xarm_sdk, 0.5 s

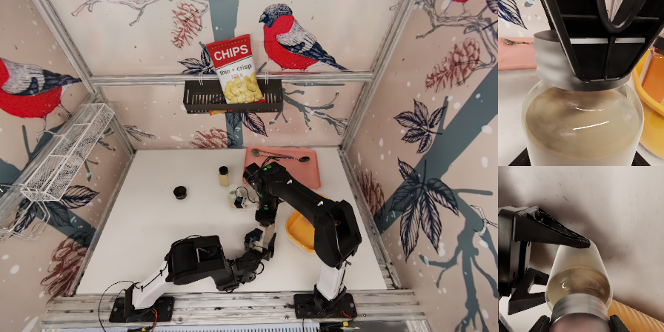R 260 -121 128, -7 -4 -100, 97 -25 -6, 40. L 245 -122 43, 88 -47 -10, -46 -88 9, 63. Camera -124 -55 883, 65 0 -76, -2 -100 -1
right.set_servo_cartesian([259.8, -121.4, 127.6, -176.8, 3.0, 75.6])
right.set_gripper_position(392)
left.set_servo_cartesian([244.5, -122.2, 42.6, 136.7, -82.2, 15.4])
left.set_gripper_position(608)

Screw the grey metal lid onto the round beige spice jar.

right.set_servo_cartesian([260.1, -123.9, 110.4, -182.4, 5.7, 11.7])
right.set_gripper_position(328)
left.set_servo_cartesian([244.6, -122.1, 42.7, 136.7, -82.2, 15.5])
left.set_gripper_position(459)
